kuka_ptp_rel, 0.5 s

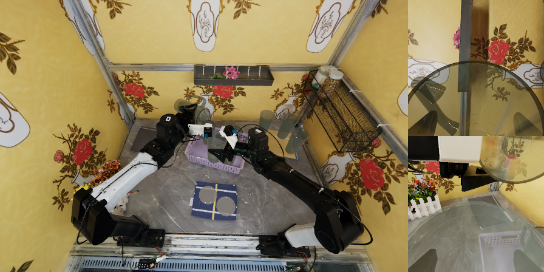R joints 30 83 58 11 -38 -9, 326 1 286, 35 92 -20, 94 -35 1, 80. L joints -31 79 68 6 -5 86, 411 88 374, 90 -42 -10, -11 -1 -99, 79. Camera -120 16 883, 63 4 -78, 6 -100 -1

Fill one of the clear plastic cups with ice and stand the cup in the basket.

R: PTP_REL {A1 12.07, A2 21.42, A3 13.59, A4 8.44, A5 42.02, A6 8.82}
R: GRIP(79.1)
L: PTP_REL {A1 13.67, A2 9.92, A3 -8.73, A4 17.81, A5 4.65, A6 -31.57}
L: GRIP(66.7)
